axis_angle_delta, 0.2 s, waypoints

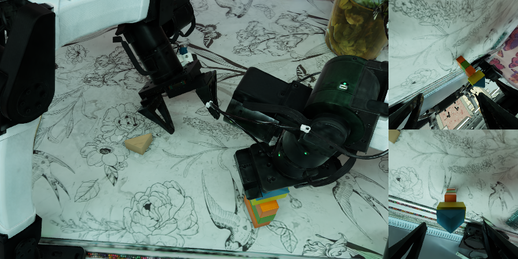R 120 -103 161, 19 4 -98, 31 -95 2, 92. L 239 35 130, -46 -49 -75, 4 -85 53, 93. Camera -158 12 701, 55 3 -83, 6 -100 1

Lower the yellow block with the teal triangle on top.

right position: 0.2 0.4 -2.1; rotation: 0.46 0.10 -0.88 0.5; gripper: 9.2
left position: 0.0 0.0 0.0; rotation: 0.24 0.64 -0.73 0.1; gripper: 9.3
